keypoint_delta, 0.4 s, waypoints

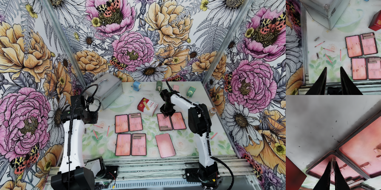R 200 869 520, 0 100 -2, 77 -1 -63, 9. L -284 680 388, 1 88 47, 100 1 -3, 30. Camera 885, 2 76 64, 100 -2 0

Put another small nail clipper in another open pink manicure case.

R501493499505500501496501508 L500500500496500500505501500
